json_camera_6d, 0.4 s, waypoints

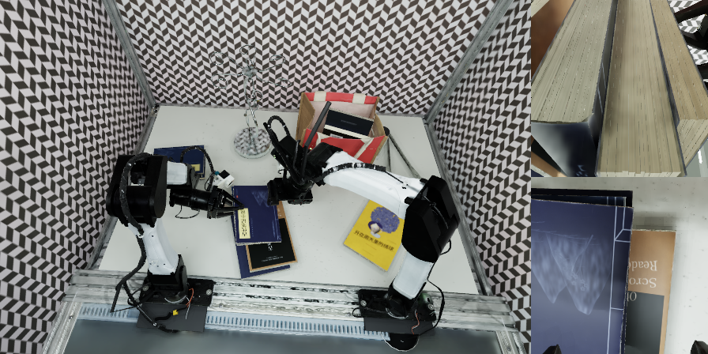R 48 70 840, -31 46 83, 94 -1 35, 70. L -78 93 860, 97 23 11, 21 -51 -83, 24. Camera 867, 0 -55 -83
{"right": {"position": [0.048, 0.070, 0.840], "rotation": [-0.169, -0.887, 0.429, 0.935, -0.007, 0.354], "gripper": 0.070}, "left": {"position": [-0.078, 0.093, 0.860], "rotation": [0.135, -0.828, 0.544, 0.212, -0.512, -0.832], "gripper": 0.024}}

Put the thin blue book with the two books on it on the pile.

{"right": {"position": [0.048, 0.070, 0.839], "rotation": [-0.176, -0.886, 0.429, 0.931, -0.008, 0.365], "gripper": 0.069}, "left": {"position": [-0.076, 0.085, 0.849], "rotation": [0.127, -0.830, 0.543, 0.192, -0.516, -0.835], "gripper": 0.000}}
